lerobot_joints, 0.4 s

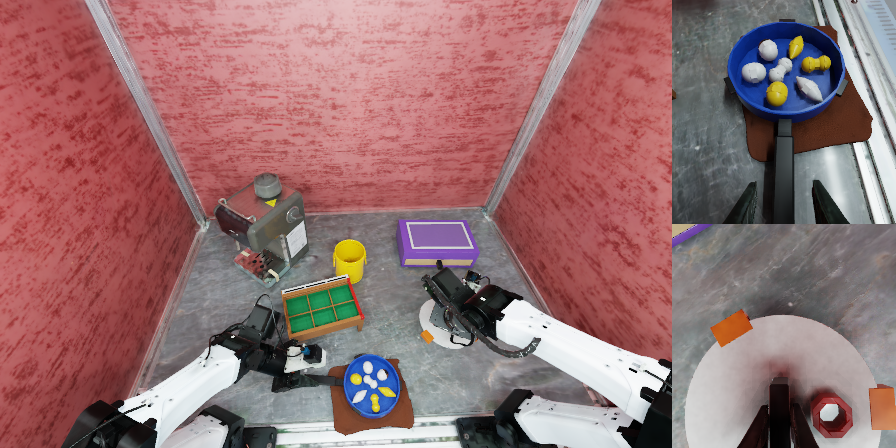R joints 33 69 46 -51 21 60, 231 -227 110, 41 -19 -89, -48 -88 -4, 12. L joints -23 64 23 -29 46 63, 127 118 67, -7 -75 -66, -100 9 1, 34. Camera -99 62 803, 70 -1 -71, -4 -100 -2
{"right_j1.pos": 33.2, "right_j2.pos": 68.6, "right_j3.pos": 45.6, "right_j4.pos": -51.0, "right_j5.pos": 21.4, "right_j6.pos": 59.7, "right_grip.pos": 13, "left_j1.pos": -22.5, "left_j2.pos": 63.8, "left_j3.pos": 22.5, "left_j4.pos": -29.3, "left_j5.pos": 46.4, "left_j6.pos": 63.3, "left_grip.pos": 36}

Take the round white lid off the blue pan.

{"right_j1.pos": 4.8, "right_j2.pos": 65.0, "right_j3.pos": 38.1, "right_j4.pos": -52.1, "right_j5.pos": 26.2, "right_j6.pos": 67.3, "right_grip.pos": 0, "left_j1.pos": -21.8, "left_j2.pos": 62.3, "left_j3.pos": 25.0, "left_j4.pos": -32.9, "left_j5.pos": 49.2, "left_j6.pos": 65.1, "left_grip.pos": 36}
